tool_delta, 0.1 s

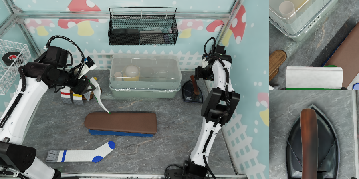R 407 708 636, 3 92 39, 100 0 -8, 66. L -194 563 456, 50 77 40, 64 -2 -77, 55. Camera 871, 1 79 61, 100 -2 0

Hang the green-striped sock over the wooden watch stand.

R500500500500500500500 L516454481522510478459
